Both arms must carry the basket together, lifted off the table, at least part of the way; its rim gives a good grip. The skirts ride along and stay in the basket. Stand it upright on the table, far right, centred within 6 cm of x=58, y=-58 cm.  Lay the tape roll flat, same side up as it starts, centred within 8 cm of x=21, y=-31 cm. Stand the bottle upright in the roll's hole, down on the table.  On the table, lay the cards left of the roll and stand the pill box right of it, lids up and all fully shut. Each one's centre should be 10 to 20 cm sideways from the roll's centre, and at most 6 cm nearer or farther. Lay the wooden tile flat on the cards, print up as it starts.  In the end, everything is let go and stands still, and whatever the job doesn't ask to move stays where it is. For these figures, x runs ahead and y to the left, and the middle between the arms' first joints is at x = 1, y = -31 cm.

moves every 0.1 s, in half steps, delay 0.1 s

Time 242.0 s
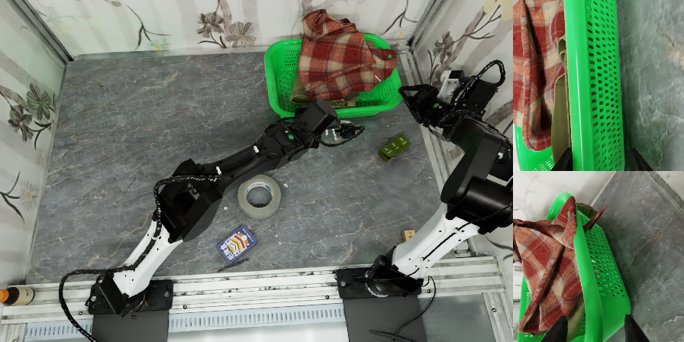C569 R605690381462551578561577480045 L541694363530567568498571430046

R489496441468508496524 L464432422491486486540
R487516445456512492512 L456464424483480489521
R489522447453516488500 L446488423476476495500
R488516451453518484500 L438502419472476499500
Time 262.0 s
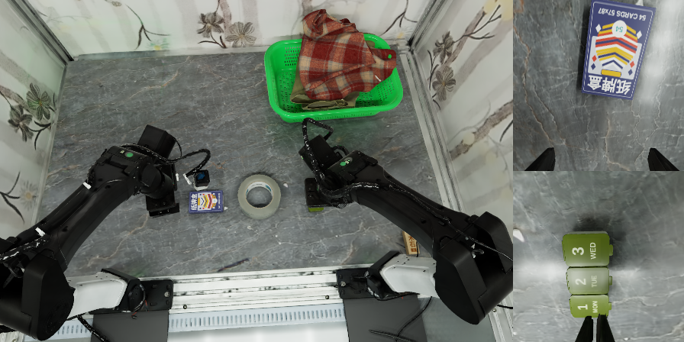C569 R543701311500600509600499507015 L446698309507600502520501402077

R566452535498494500530 L419494510514458497500
R571458532498492500511 L419494510514458495500
R573464520500490500506 L417494512514458495500
R576468510500488500500 L419494512514460495500
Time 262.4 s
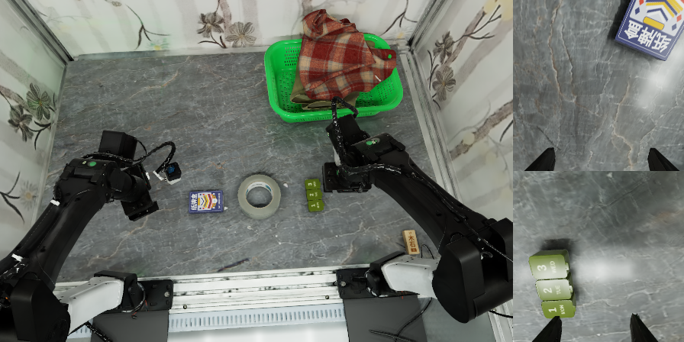C569 R554697317501600508600498503055 L431696309507599510543506410077

R576474496502488502500 L419494510514462495500
R577476486502488502500 L421494510514462495500
R574484470502488502500 L420492506514464495500
R570496455498488500500 L420492502516464495500
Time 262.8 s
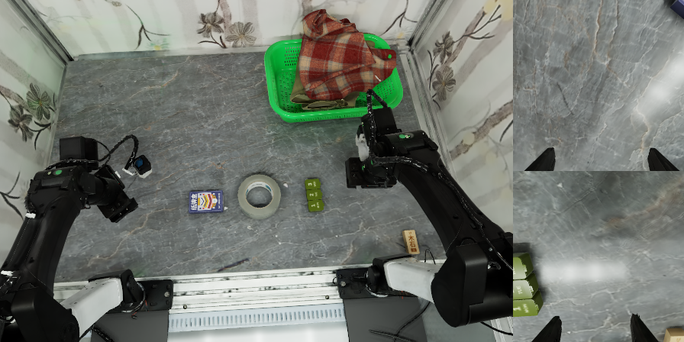C569 R568694318502600509600498503055 L416694309506598517564509424077

R567504445496488500500 L420492496516464497500
R563504443496488502500 L422490492516466497500
R561506441498488502500 L424490488516466497500
R557506439498488502500 L423488484516466497500
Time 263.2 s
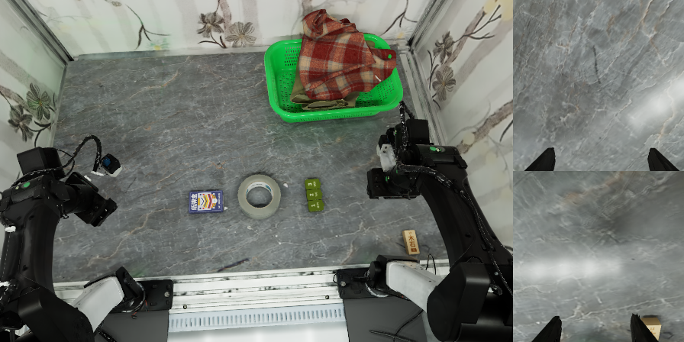C569 R580695311502600508600498502055 L402693307504597524580512441077

R553506435498488502500 L427490476516466497500
R549506432498488502500 L429488472518466497500
R546508430498486502500 L434488465518466497500
R542508428498486502500 L436488461518466497500
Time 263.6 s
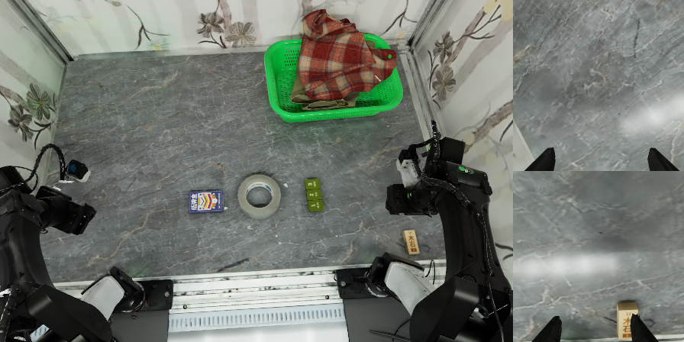C569 R591697301503600508600497501055 L389691300499595531592513462077

R538508428498484504500 L442488455516466497500
R534508426498484504500 L446490449516468497500
R528508427498484504500 L455492444514468495500
R522510429498482504500 L461492440514468495500
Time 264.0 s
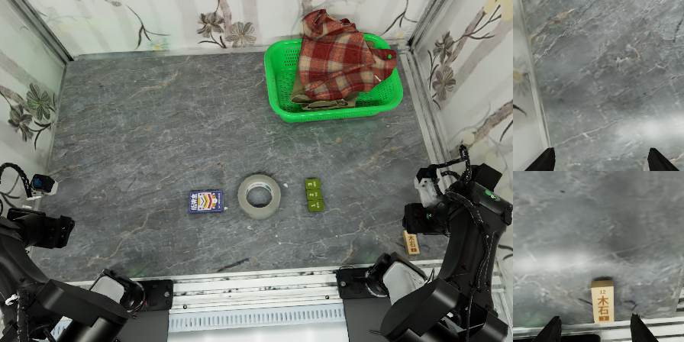C569 R600698290504600508600496500055 L378688291492593537598514485077

R506506454500482504500 L467494436514468495500
R493502478500482506500 L471492434514468495500
R484498493502484506500 L475494433516468495500
R484498497502490506500 L479492433516468493500
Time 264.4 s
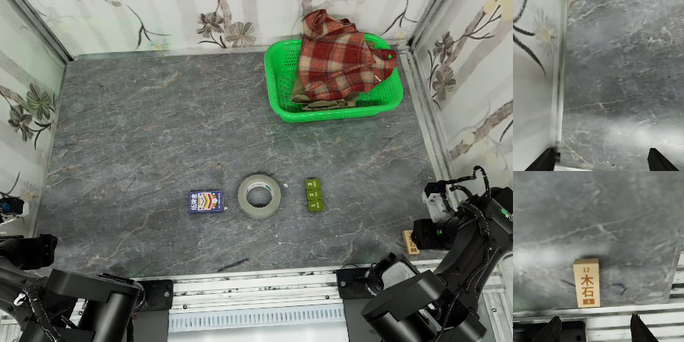C569 R604700283504600507600496503055 L370687278485591539599512509077

R486498497502494506500 L481492433516468495500
R486498497502496506500 L483490433516468495500
R488498495 L479488433516470495500
R490498498 L477486433516470497500
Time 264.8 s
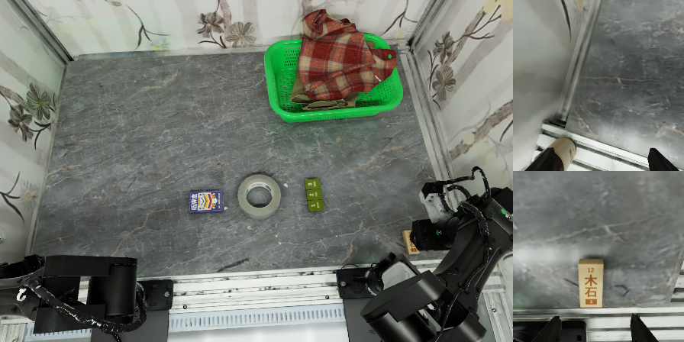C569 R602699283502600508600498507055 L367686262478589541594507535077

R494498498 L478486459512482499500
L476482465512484503500
L476480467512486503500
L474482459512482501500
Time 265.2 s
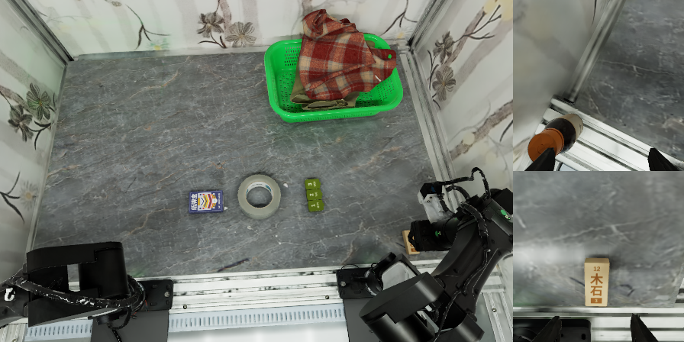C569 R601699283501600508600499508055 L366686255475587542589503546077

L476484469508486502500
L479484479508490502500
L481486481508490502500
L479486479508490502500
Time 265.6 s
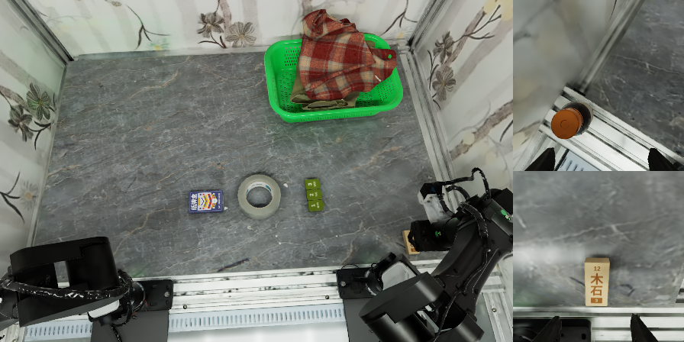C569 R601699283501600508600499508055 L364685249472586542584501554077

L479486481506490502500
L481486485506492502500
L481486483506492502500
L481488483508490502500
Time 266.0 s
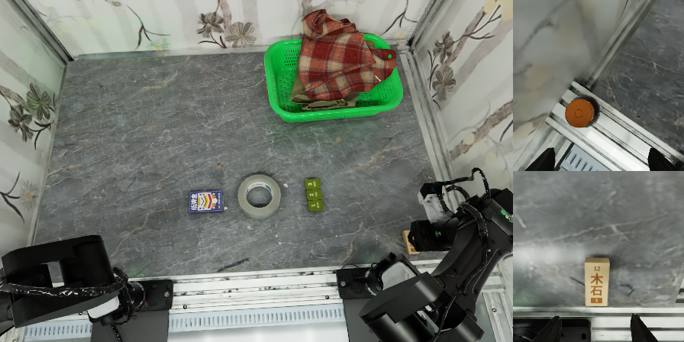C569 R601699283501600508600499508055 L363684246470586541581500558077

L481488485508492502500
L482488493506494502500
L484488497504498502500
L484488499
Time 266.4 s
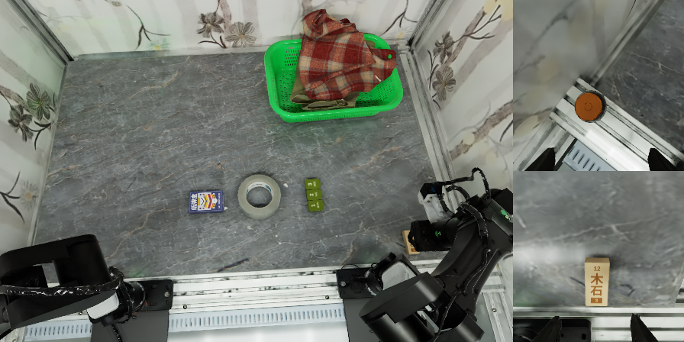C569 R601699283501600508600499508055 L362684244469586541579499561077

L484490499
L486490499
L488492499
L492496502
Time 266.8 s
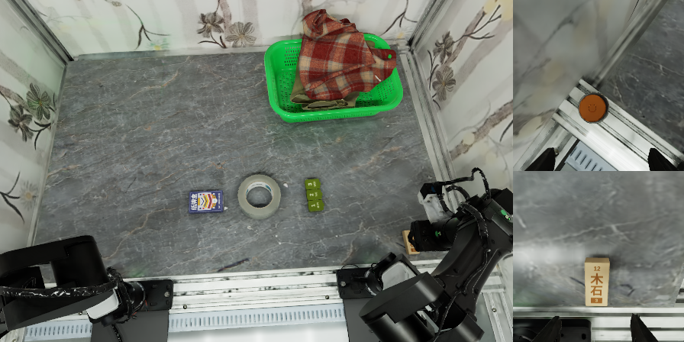C569 R601699283501600508600499508055 L361683244469585542579499561077

L496498502
hold
hold
hold
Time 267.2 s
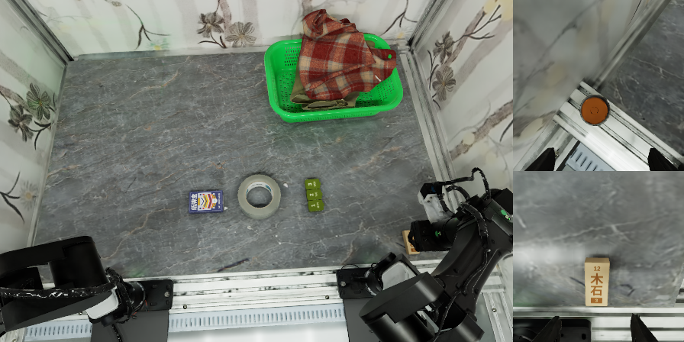C569 R601699283501600508600499507055 L361683244468585543579498562076

L490518503511496511500
L484538509521494519500
R500526498500502500500 L477562519521494519500
R498552496500506500500 L475574525515496513500
R496574496 L465568526507498510500
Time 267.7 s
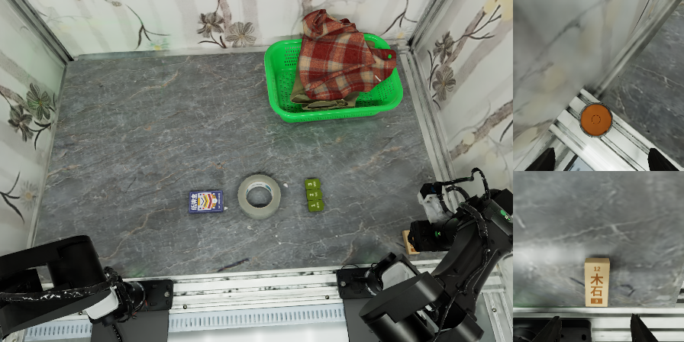C569 R601702283500600508600499506055 L359690246462578549576497564077

R500576500 L461564526503500510500
R508562506 L467554522502498508500
R511550511504500494500 L475546517500498506500
R513528511504498492500 L484528509498498506500
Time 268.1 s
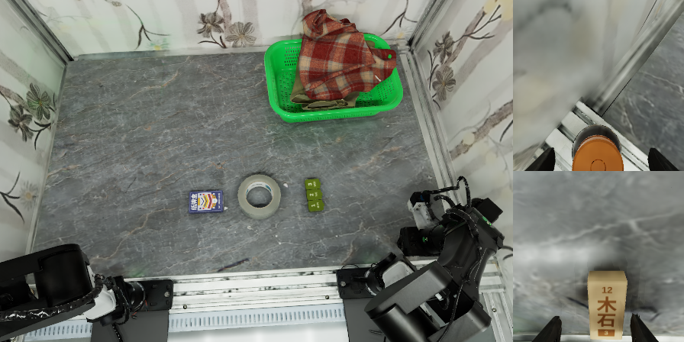C569 R600713281499600506600501504055 L354698250461576551577497564077

R510514508502498494500 L492520504
R506506506 L500516500
R502506502 L506516500
R498506500 L510518502
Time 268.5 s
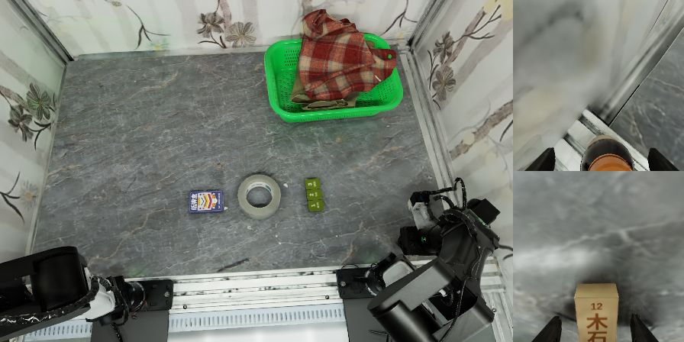C569 R601714282501600508600499504055 L352698250458575550577500564077

R496506498 L512518503
R496506496498498502460 L510516502500500496460
R498504496498500502460 L506510500498500498460
R500502498500500500463 L502506500498500500460
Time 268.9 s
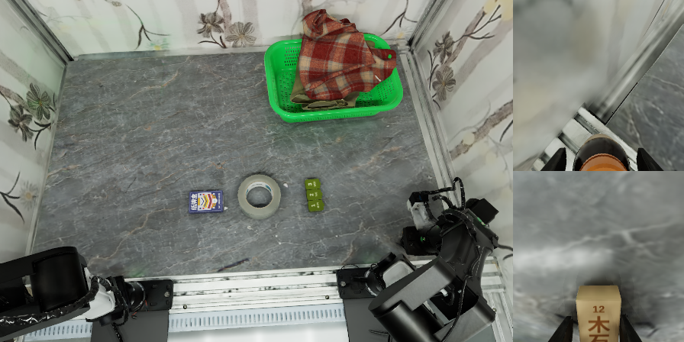C569 R601715282501600507600499504032 L353700250459576551577499564050

R500502498500500500473 L502504498498500500460
R500502498500500500473 L502504498498500500460
R500502498500498500473 L502504500498500500460
L502504500
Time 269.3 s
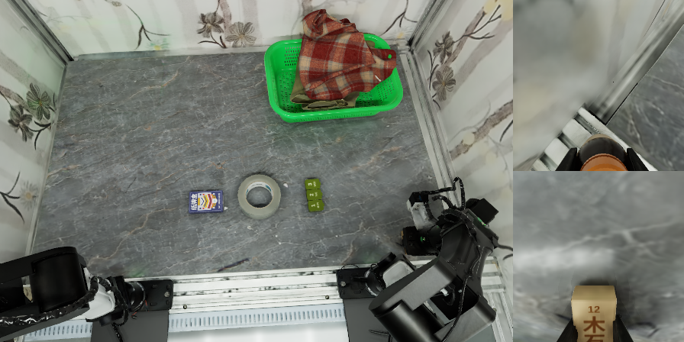C569 R601715282500600507600499504027 L353700250458575551577499564041

L502504498
R498482498 L504482498
R498462498 L504458498
R500442500 L504436500
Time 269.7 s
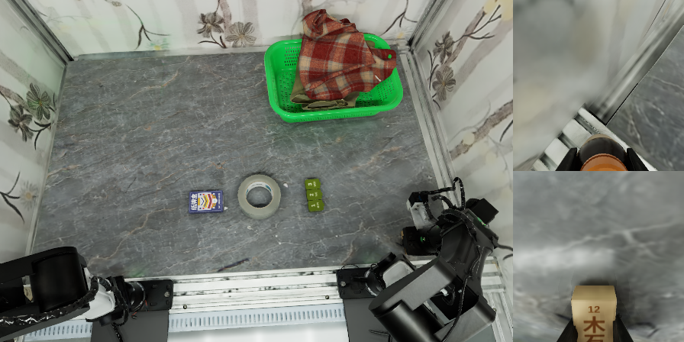C569 R600714282500600507600499505027 L353700250459576551576498565041

R504424504 L498416498
R504420504 L490402496
R498422498 L492402498
R494444494 L498428500
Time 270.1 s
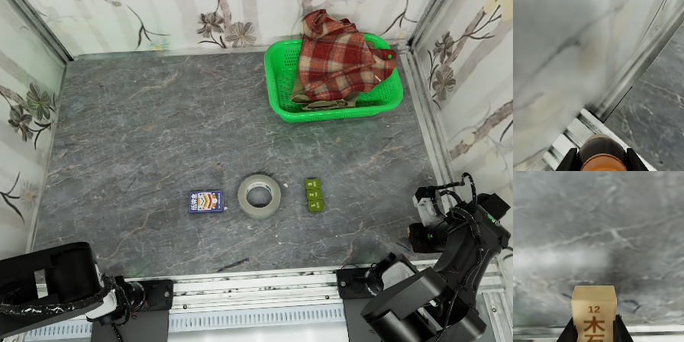C569 R602705283502600509600497506027 L353690250459576550576499565041

R494462494 L502452502
R494478494 L502470502
R498480498 L500472502
R502480502 L494470500498500506490
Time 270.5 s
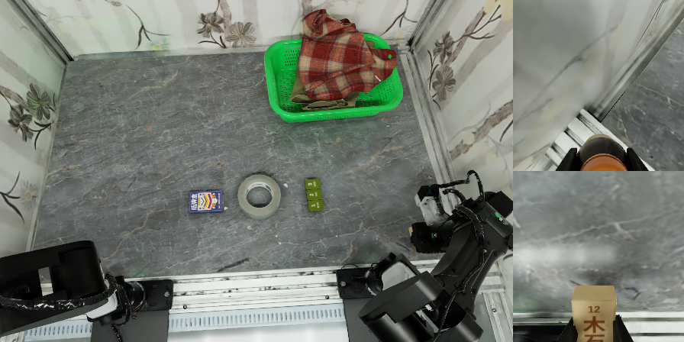C569 R600702282500600507600500506027 L354687250461577551576496565041

R504480504 L492470498498500506490
R506482504 L490472498498500508490
R504488502 L492480498
R500496500 L498490500
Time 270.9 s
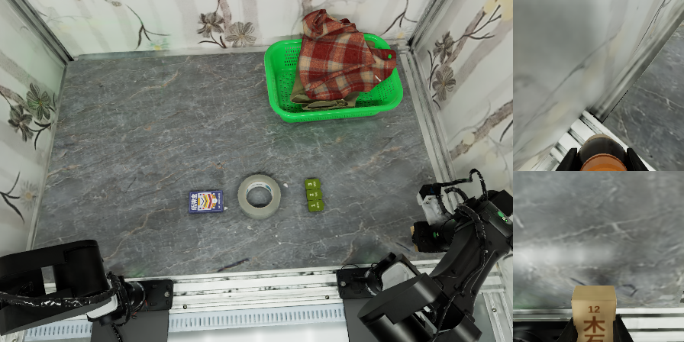C569 R601700283501600508600499506027 L353684250459576550576499565041

hold
hold
hold
hold
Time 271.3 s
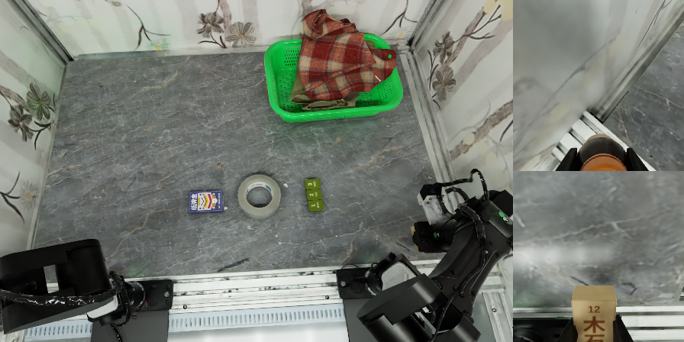C569 R601700282501600508600499505027 L353684250459576550576499565041

R485500525500492500490 L513500525500504500490
R468500546500482500490 L528502549
R453500566500476500490 L543504570500506500490
R454498572502480500490 L552516575502504494490
R454498574502484498490 L551526569502502492490
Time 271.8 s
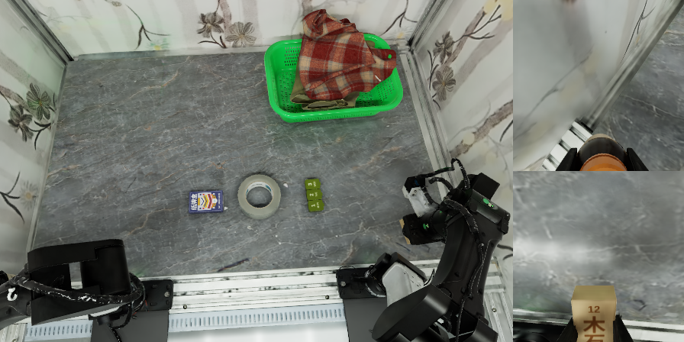C569 R594700288498600506598500520027 L357681259458575552580503560040

R454498574504486498490 L547528564501500490490
R450500572504486498490 L545528562500498492490
R446500569506488498490 L541524562500496494490
R442500569506486498490 L537524560500494494490
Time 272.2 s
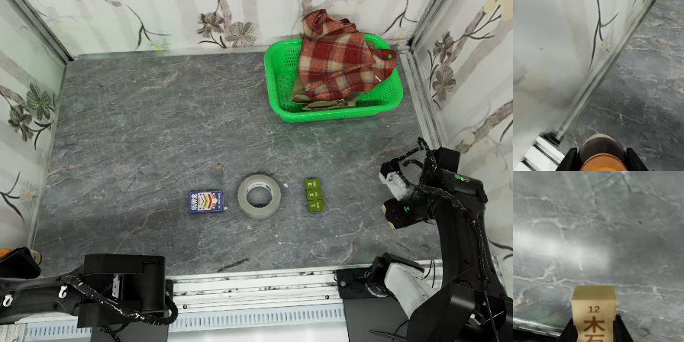C569 R585700298497600504594501535027 L366681272463575555584501554040

R439500567506484498490 L533524560498494494490
R435500563506484498490 L529522558498492494490
R431500561506482498490 L527522555498490496490
R427498554506482498490 L525520553498488498490
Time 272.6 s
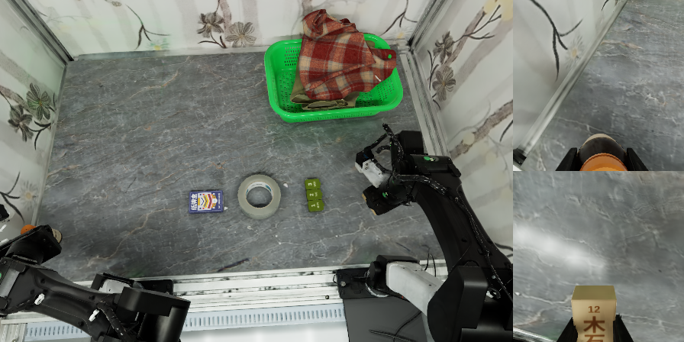C569 R573700307497600504588501548027 L375682285469575558588499548040

R423498550506482500490 L525520551498486500490
R422500544506482500490 L525516551500486502490
R418502540506482500490 L526516549500484504490
R416502534506480500490 L526512547502484504490
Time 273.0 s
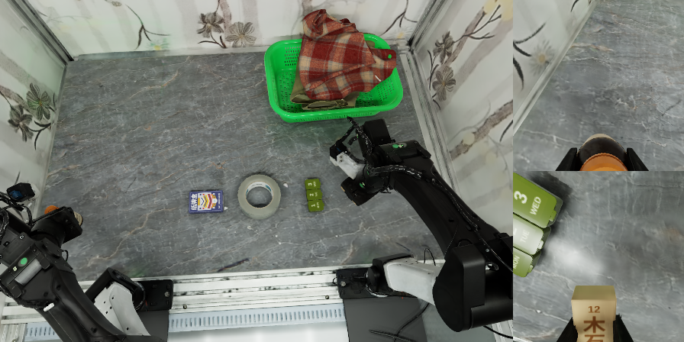C569 R561699313497600504580500560027 L385683295474577559590498543040

R414500530506480500490 L526512547502482504490
R413500526506480500490 L502510530502480506490
R411500522504478500490 L483508513504478508490
R411502516504478502490 L466508500504476508490
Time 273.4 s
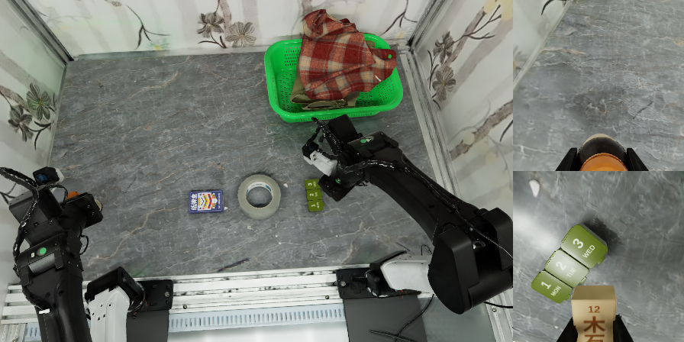C569 R545699316496600504568499573027 L394683303476577559591497541040

R411502512504478502490 L468508500502482508490
R412504506504478502490 L474510503502488508490
R408502503504478502490 L478508503502490508490
R408504501504478502490 L482506503502492506490
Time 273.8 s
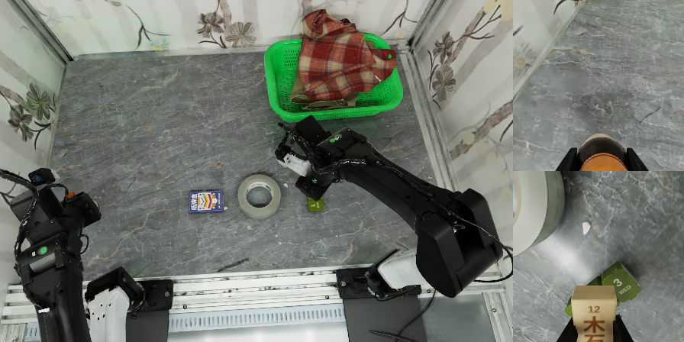C569 R532699316496600504558499581027 L392683302472577558589498546040

R408502501504478502490 L486502503502494504490
R408504499504476502490 L492498506
R408504499502476500490 L496498504
R410504497502476500490
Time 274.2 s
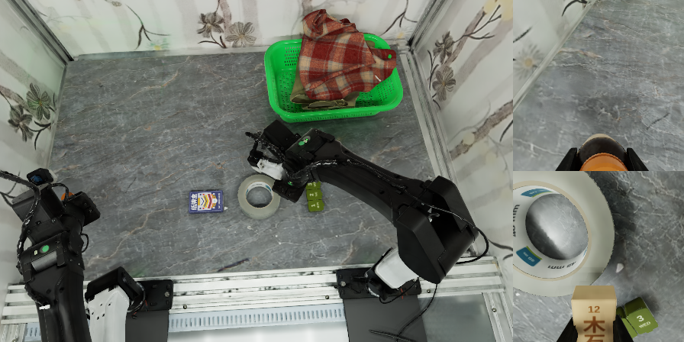C569 R518699315494600504545499589027 L390684303468576557587500549040

R412504496502474500490
R414506492500474498490
R414506490500472498490
R415508488500472498490
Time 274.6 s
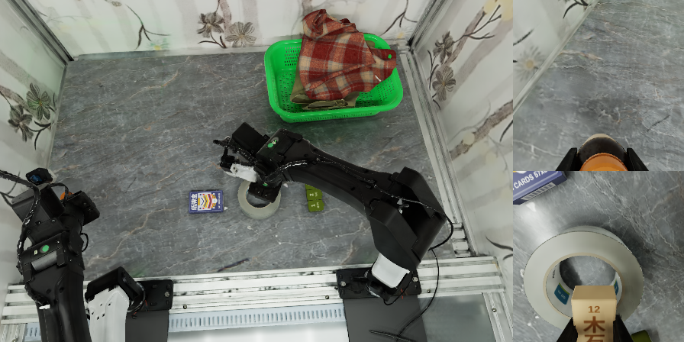C569 R500698314492600504531498595027 L390683303468575558587500549040

R417508488500470498490
R417506488500470498490
R417508488500470496490
R417508486498470496490
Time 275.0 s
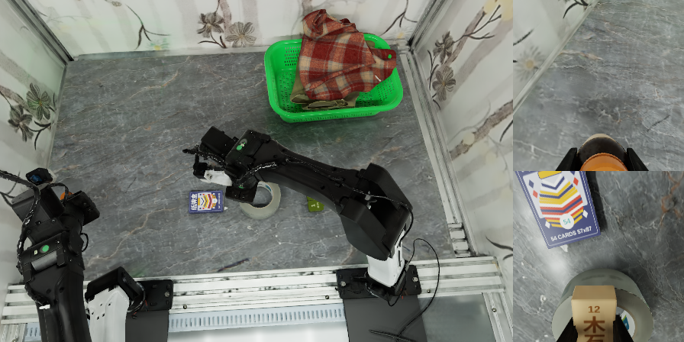C569 R488698313491600504518498598027 L390683303468575558587500549040

R419510484498470496490
R421514482498468496490
R427518480498470496490
R451518484496476494490
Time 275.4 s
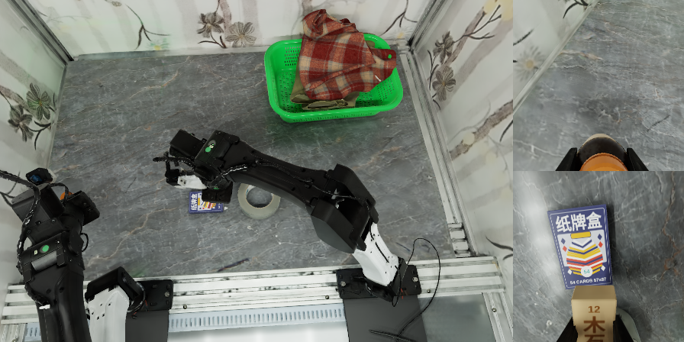C569 R473697312490599504503496600027 L390683303468575558587500549040

R467532484496484494490
R479540487496490494490
R479544489496494496490
R477544489498496498490
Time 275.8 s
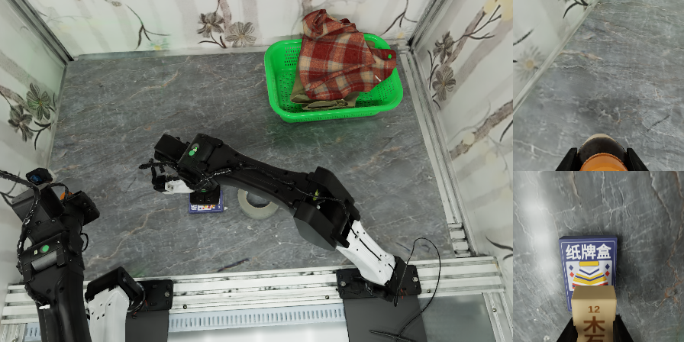C569 R467700311491600503496497600027 L390683303468575558587500549040

R480538491
R482534495
R484534497
R488538497
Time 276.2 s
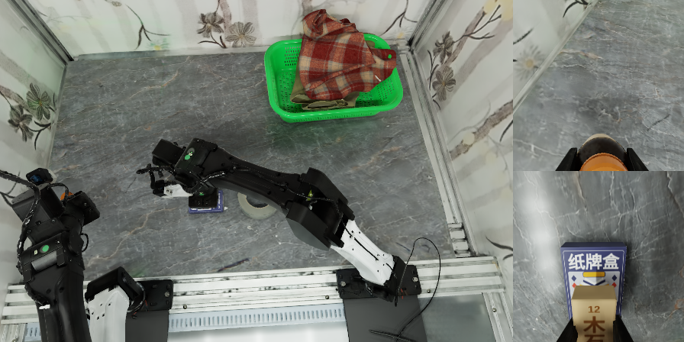C569 R465703310492600502495497600027 L390684303468575557587500549040

R492544496
R496548494
R496544492
R496538492
